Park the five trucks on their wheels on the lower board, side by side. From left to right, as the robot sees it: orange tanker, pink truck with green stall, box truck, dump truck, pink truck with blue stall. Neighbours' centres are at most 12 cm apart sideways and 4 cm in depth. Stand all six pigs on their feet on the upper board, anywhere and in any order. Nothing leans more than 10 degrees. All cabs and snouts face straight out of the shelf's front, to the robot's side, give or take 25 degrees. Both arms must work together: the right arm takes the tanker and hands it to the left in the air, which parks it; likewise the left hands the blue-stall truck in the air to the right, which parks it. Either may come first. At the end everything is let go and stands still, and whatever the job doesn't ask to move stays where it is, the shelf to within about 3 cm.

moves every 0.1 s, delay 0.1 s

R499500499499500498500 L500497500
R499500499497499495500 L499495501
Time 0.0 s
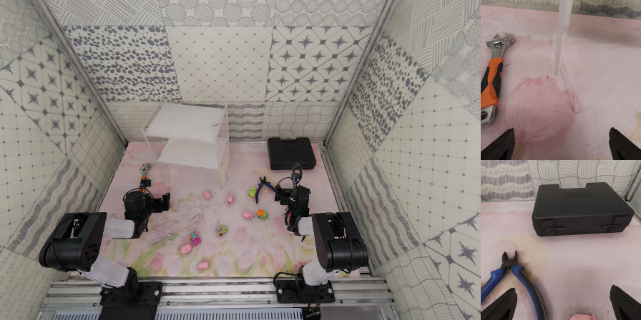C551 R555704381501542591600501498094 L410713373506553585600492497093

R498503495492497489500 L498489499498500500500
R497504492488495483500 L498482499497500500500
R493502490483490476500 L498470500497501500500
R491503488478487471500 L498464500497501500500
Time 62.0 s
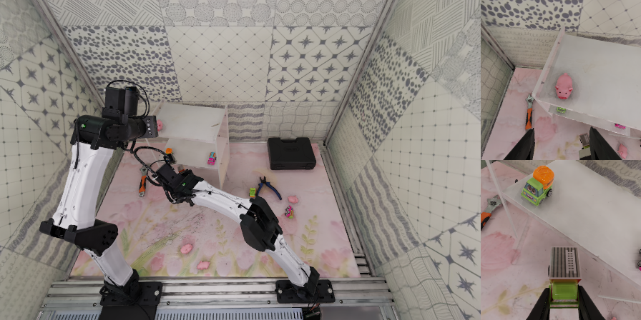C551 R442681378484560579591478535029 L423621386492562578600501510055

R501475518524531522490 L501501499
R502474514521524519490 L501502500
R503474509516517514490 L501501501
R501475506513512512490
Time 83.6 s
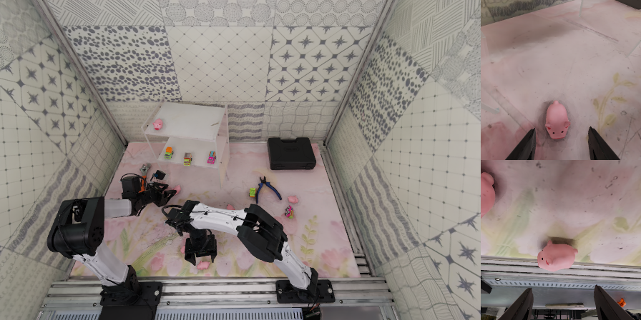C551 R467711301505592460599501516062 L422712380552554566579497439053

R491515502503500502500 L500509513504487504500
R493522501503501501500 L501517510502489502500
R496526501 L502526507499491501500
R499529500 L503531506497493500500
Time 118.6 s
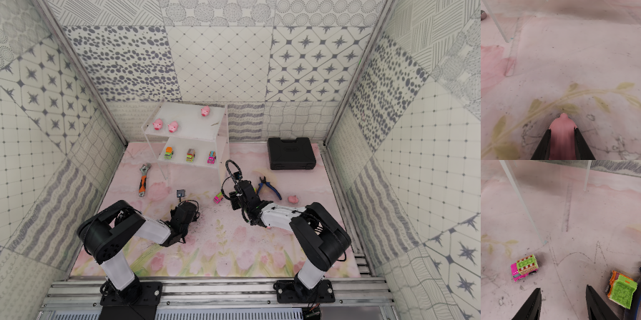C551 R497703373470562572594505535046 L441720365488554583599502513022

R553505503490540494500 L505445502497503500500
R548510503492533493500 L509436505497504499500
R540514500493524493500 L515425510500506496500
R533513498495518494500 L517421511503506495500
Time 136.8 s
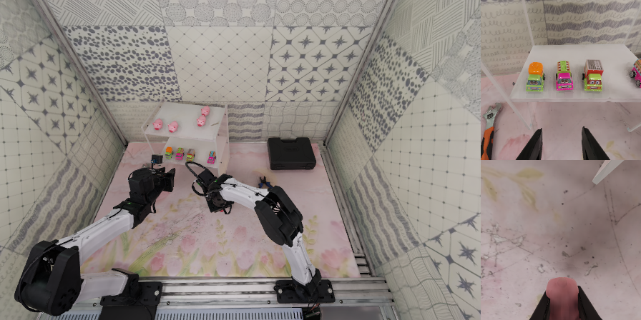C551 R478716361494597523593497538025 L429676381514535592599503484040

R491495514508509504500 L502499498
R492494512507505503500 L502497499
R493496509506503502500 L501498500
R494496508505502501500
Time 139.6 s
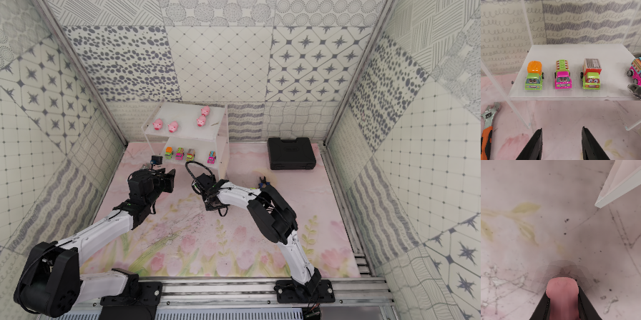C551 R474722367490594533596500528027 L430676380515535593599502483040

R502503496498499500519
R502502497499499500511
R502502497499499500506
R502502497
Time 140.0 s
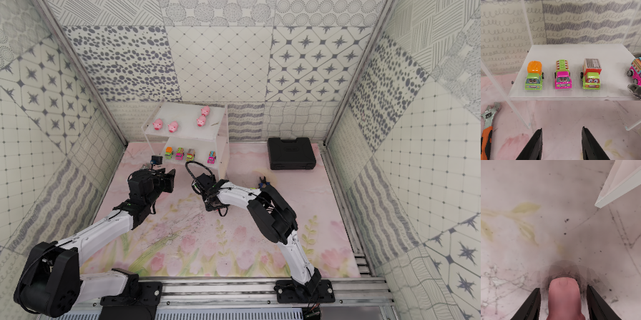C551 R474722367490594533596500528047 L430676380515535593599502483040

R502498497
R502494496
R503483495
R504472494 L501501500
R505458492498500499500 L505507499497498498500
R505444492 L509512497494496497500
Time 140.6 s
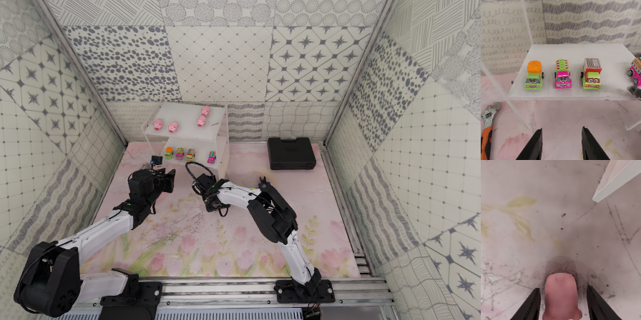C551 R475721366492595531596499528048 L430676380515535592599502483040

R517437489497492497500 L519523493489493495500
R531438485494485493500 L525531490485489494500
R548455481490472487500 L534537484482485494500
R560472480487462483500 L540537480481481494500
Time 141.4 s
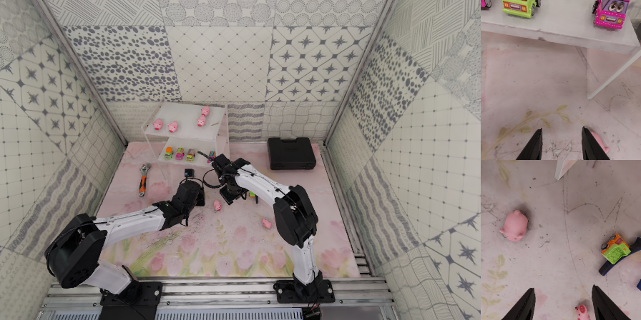C551 R498701365500599517575489565060 L460696369508559580600491496042

R540507523487453497505 L531532476501475508507
R529516532487453499500 L522530480506476510500
R518526529488456500500 L507521488509479510500
R512529523488460500500 L499513493511482510500
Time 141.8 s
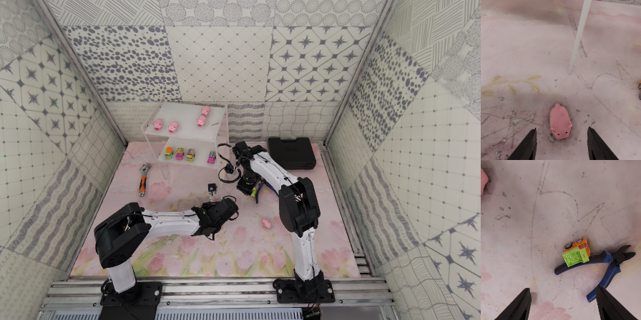C551 R512703377501600508544492589066 L477709360493562578599497511051

R506520511490468501500 L491501499510486508500
R502512505492476502500 L490495501508490506500
R501504497493485503500 L489492502505493505500
R501501493494491503500 L491492502504495505500
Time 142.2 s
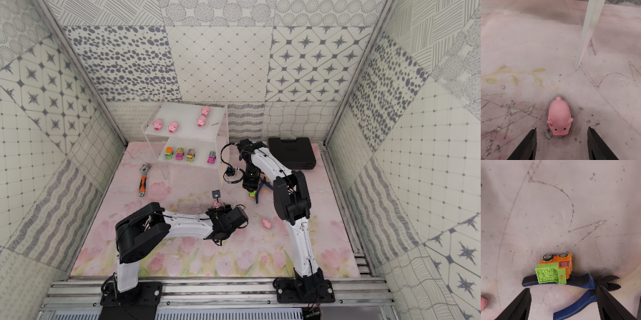C551 R514711384501600503517497598066 L478713359482556581597500523051

R501500491494495503500 L493494501503497505500
R501500491495497502500 L493495501502497506500
R501500491495498502500 L494497500501498505500
R501500491495498502500 L496498500501499504500
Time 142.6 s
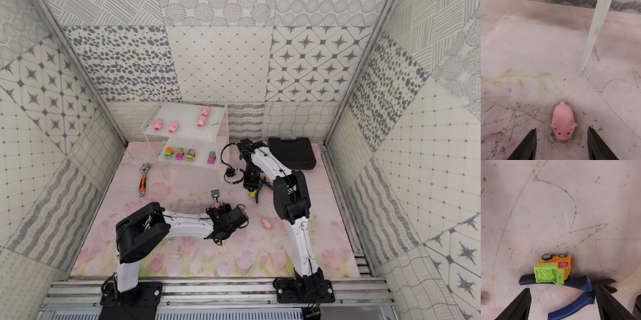C551 R514711384501600502512498599066 L477711360478554582597501526051

R501500492495499502500 L497500499
R500500494497500502500
R500500497
hold
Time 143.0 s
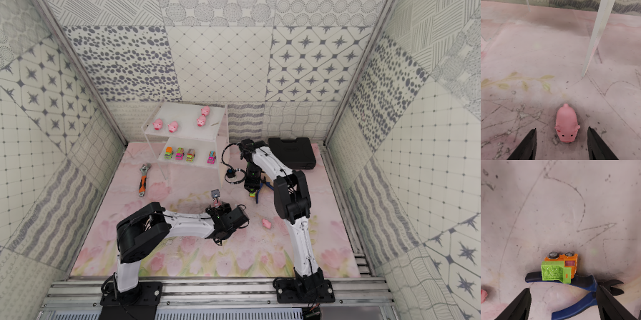C551 R514711383499600498511502599066 L476711360476552582596503526051

hold
hold
hold
R501505500501500499500 L500504502498500499500
R501510501502500498500 L500506504497499499500
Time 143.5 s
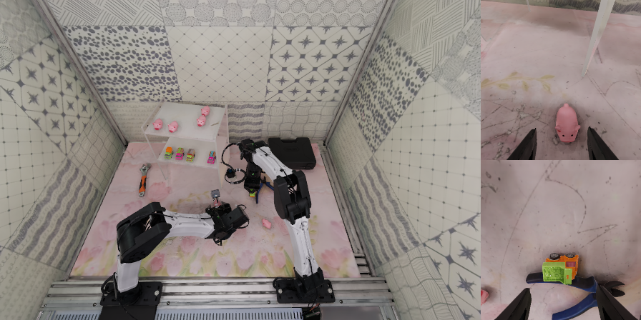C551 R514711382499600498511502599066 L476711360476552582596503526051

R501519503504501497500 L501511508497498497500
R500524507506501497500 L504514512496497495500
R499527508506501497500 L504516515497497493500
R499528509506501497500 L505517517498498492500
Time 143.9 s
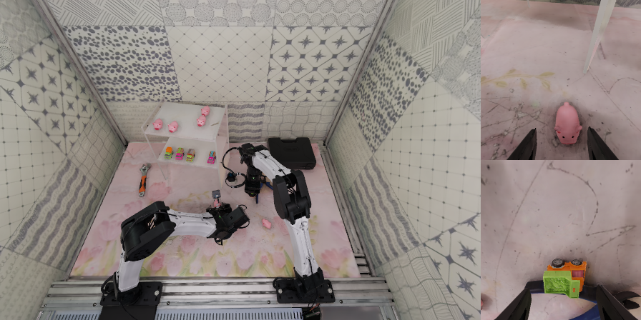C551 R515717381500600497511503599066 L476714361474553580596505528051

R500525506505501497500 L503520513499500494500
R501523502502501497500 L502522511499501495500
R501516500501501497500 L500522509499501497500
R500509500 L498521507
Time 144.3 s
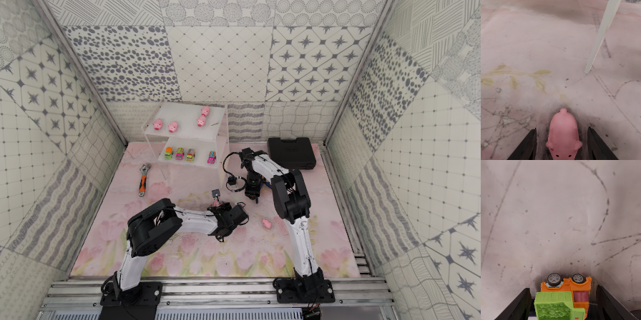C551 R516723381501600498511501599066 L475720365474554580596501530051

R500505501 L498516506498501499500
R500503501501501498500 L498512504497501499500
R499501502501501499500 L498508502497501499500
R499500502 L497508501497501500500
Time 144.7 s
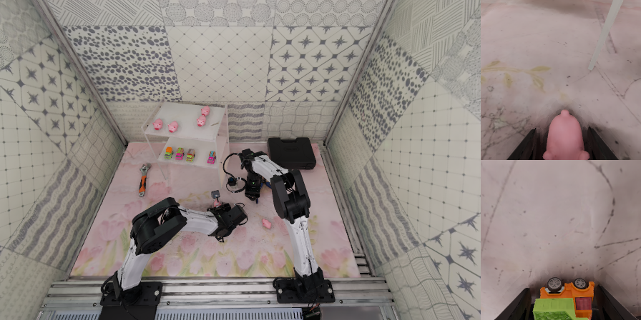C551 R516724381501600498511502599066 L475724366474554580596502530051

R498499503501501500487 L498507500497501500500
R498498503501500500487 L499505500
R497498503501500500478 L500504500498501499500
R497498502501500500485 L501503499
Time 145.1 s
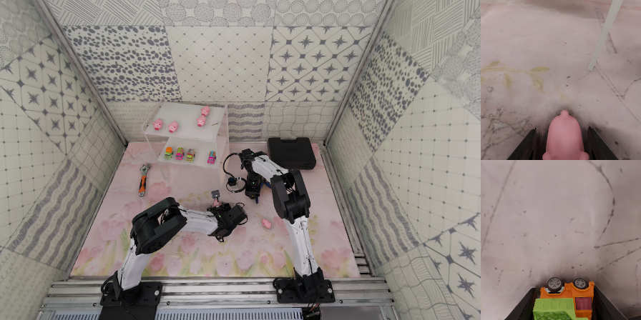C551 R516724381501600498511502599051 L475724366474554580596502529051

R497498502501500500492 L502502499499501499484
R497498502501500501493 L502501499499501499484
R496498502501500501493 L503501499499501499475
R497498503 L502500500499501499484
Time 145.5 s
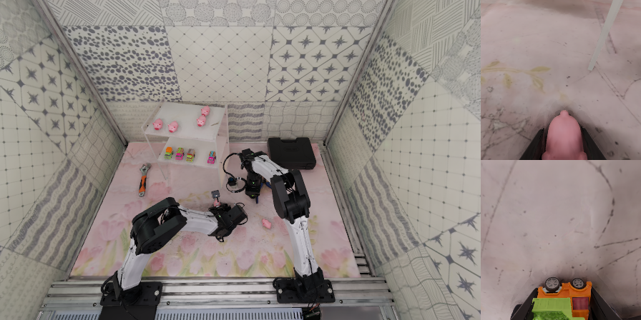C551 R516724381501600498511502599047 L475724366474554580596502530032

R498498503 L502500500499501499491
R499498502 L502500500499500499495
L501496500499500499495
L501492500
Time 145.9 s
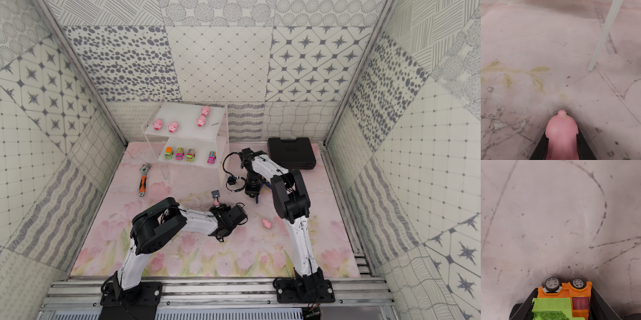C551 R515723382501600499511501599047 L475724366474554580596502530024

L502481501499500500506
R500499500 L503471501
R500492500 L499456502498500500500
R500485500 L494444501497500501500
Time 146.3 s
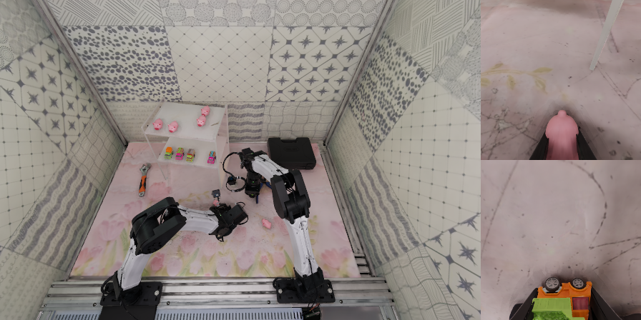C551 R515723382500600499511501599047 L474722366472555579595506529024

R500475499 L480429503492501503500
R501468497499500499490 L468423504487501506500
R498466478495492498490 L461418510487502502500
R495466461491483497490 L462417514489503498500
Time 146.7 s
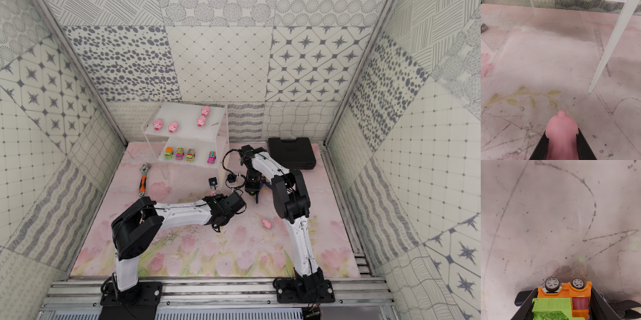C551 R515719382501600498511502599047 L470701368471558576595508530024

R483472443491469497490 L468418513493507494500
R472477435492458498490 L474418512496510491500
R462483433496451500490 L477416511500513490500
R456488439500449503490 L479413511503515489500
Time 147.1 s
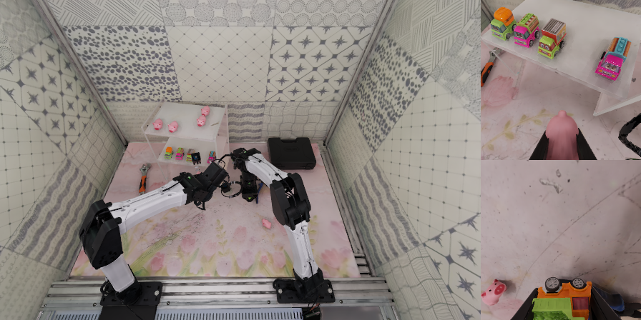C551 R509712367505599491483510598047 L459676374477563574596503528024

R453493444503449505490 L481411509507517490500
R450496449505449507490 L483410508509520491500
R448500450505450507490 L487414507510524496500
R449503448505451507490 L491416508511528500500
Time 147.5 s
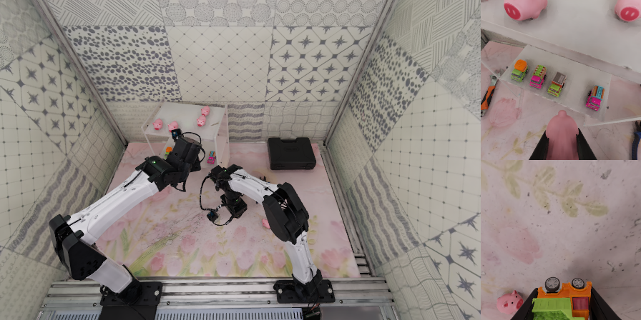C551 R494712347507600493436510576047 L452650379491559580598492517024

R455505450504456506490 L501441510507529505500
R462504453504460506490 L509464511503530509500
R472501465503469506490 L514486508500524509500
R480499473503476505490 L516500507498519508500
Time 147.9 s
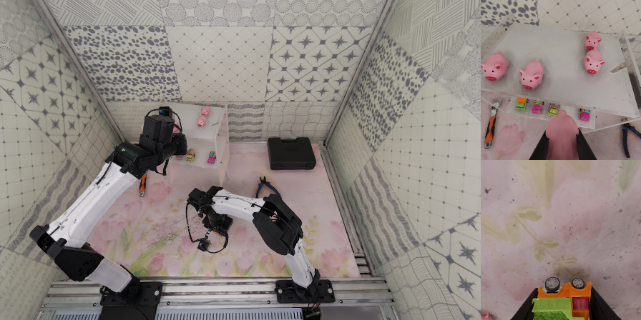C551 R480716330505600497409506541047 L449632384507553584600495495024

R489496486503485504490 L513503503499513505500
R495495492502491503490 L508495501501509501500
R498494497502494503490 L504487500503506498500
R500494498502496502490 L503486500504504497500
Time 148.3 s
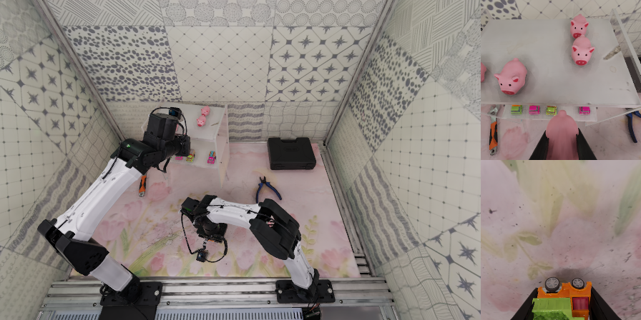C551 R476717325503600498404503527047 L451636385512558580599502484024

R501494497502497502490 L502485501504503497500
R502493497501498501490 L502485501504503497500
R502493497 L502485501504502496500
R502493497 L501488501504502497500
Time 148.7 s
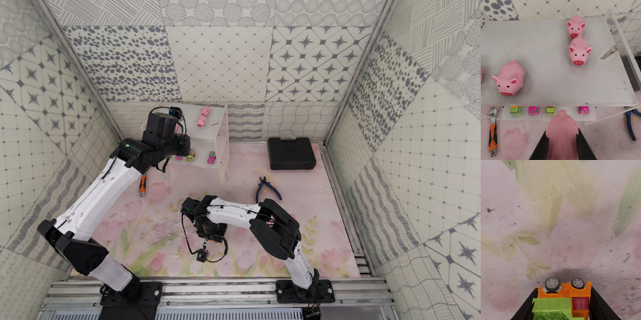C551 R476717325502600499403502526047 L452636385514558580598501482024

R502494497 L501491500503501498500
R502496498 L500492499502500498500
L499494499
R502501499 L499494498
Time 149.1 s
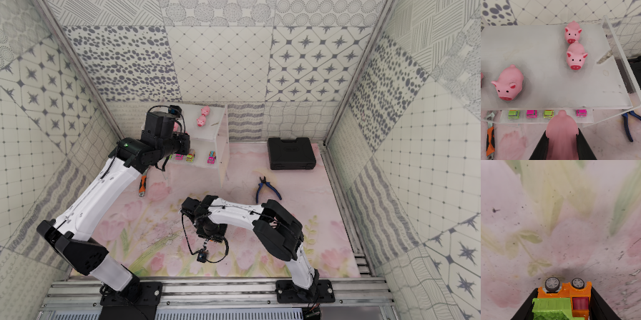C551 R476715325500600499403500524047 L452634385516557581598500481024

R502502500 L499495498
R502502500 L499496499
L499498499
hold
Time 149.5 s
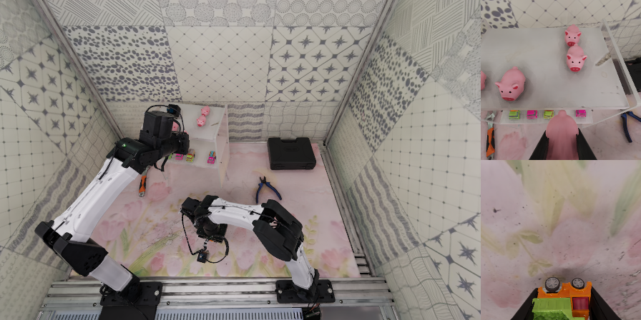C551 R476715325501600499403501524047 L452633385516556581598500481024

hold
hold
R498507501502500501490 L502501509
R495513502503500502490 L503501517501500500500
R494520501503500502490 L504503528
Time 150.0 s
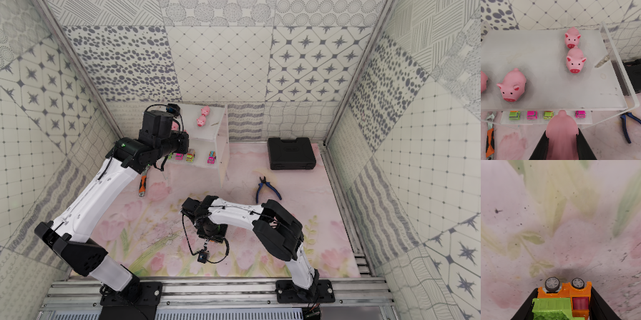C551 R477716324501600499403502524047 L452631385516554582598499481024

R491523502504501503490 L506513536
R493522501503501502490 L509518542498501503500
R495520500501502500490 L510519542499501503500
R496515501 L509519538500502503500
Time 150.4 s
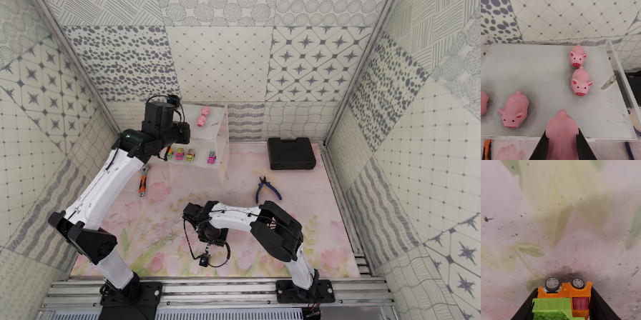C551 R477721323500600501403500523047 L452630395515552584599498484024

R498512501 L507519534500502502500
R498509501 L506519526499502502500
R498507501 L506518521499502502500
R497505502501501500514 L505516513498502503500
